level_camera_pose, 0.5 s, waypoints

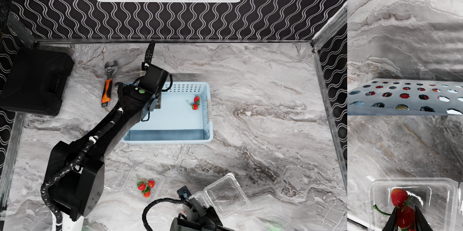R 76 740 -71, -15 96 24, 86 1 51, 22. L -89 742 320, -13 89 44, 99 13 3, 35. Camera 772, 2 95 32, 100 -2 0
R519685232485596524586501551022 L478685330487589544599513503035

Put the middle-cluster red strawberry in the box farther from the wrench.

R520688232486596524586500551037 L477688330487589544599512503030
